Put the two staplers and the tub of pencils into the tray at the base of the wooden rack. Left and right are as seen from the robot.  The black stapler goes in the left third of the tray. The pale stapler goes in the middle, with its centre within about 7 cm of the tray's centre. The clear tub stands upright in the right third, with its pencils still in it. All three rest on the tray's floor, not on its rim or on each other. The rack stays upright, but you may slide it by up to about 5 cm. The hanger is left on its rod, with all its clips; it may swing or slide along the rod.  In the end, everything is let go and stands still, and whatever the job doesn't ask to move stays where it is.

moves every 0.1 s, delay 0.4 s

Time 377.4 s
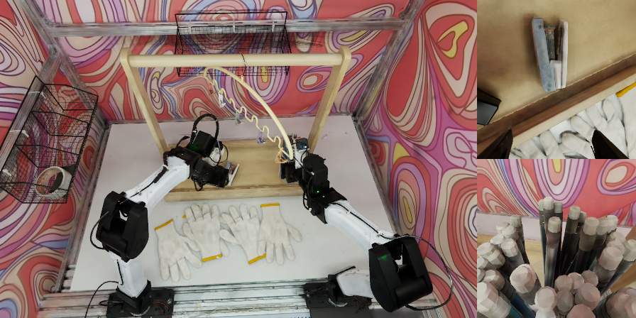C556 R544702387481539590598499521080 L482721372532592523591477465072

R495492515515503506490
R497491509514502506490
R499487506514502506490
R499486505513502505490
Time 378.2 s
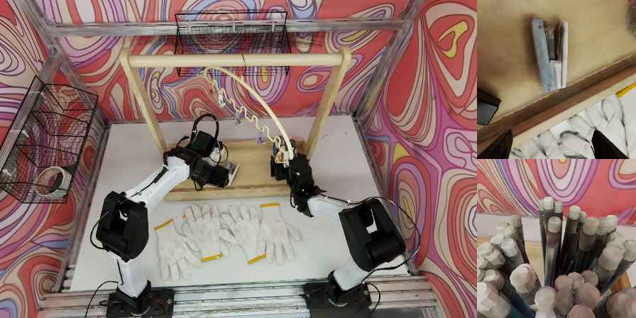C556 R539713395482534592598499519080 L482721372532592523591477465072

R501498500504501501490
R501501499503501501490
R501503499
R501503498
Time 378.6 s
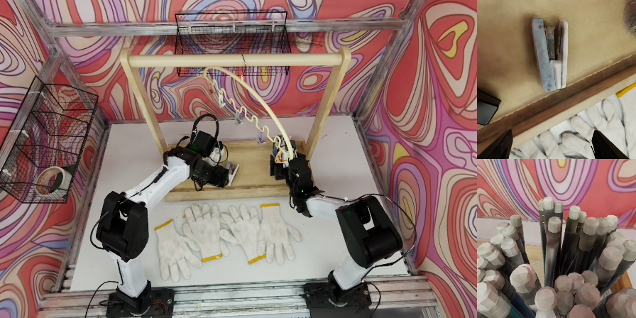C556 R539714396482532593598500519080 L482721372532592523591477465072

R501503497
R501502497
R502502497
R502502496
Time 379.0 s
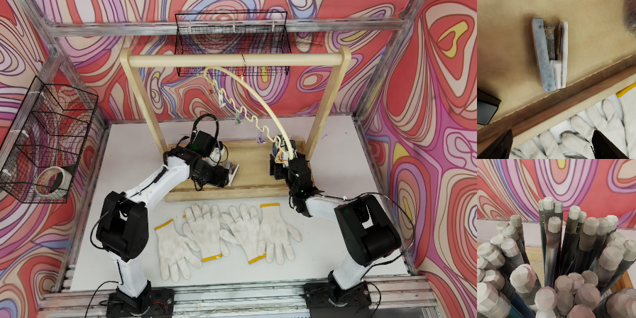C556 R538714397482531593598501519080 L482721372532592523591477465072

R501502496
R502502496
R502502497
R502502497
R502502497
R502502496
R501502496
R501502497
R501502497
R501502497
R501502497
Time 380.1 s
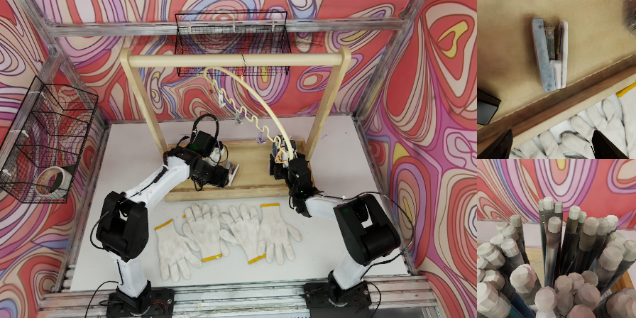C556 R538714397482530594598501519080 L482721372532592523591477465072

R501502497
R501502497
R501502498
R501502498
R501503499
R501503499
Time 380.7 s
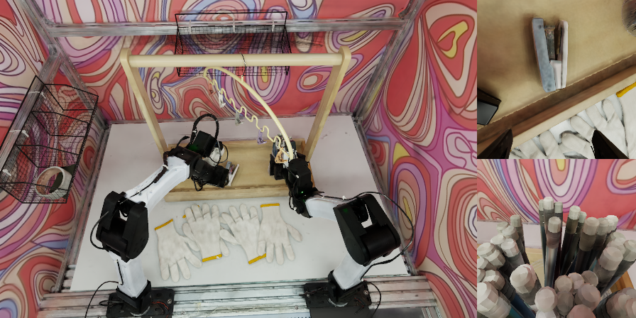C556 R538714396482530594598501518080 L482721372532592523591477465072

R501503499
R501503499
R501503499
R501503499498500499514
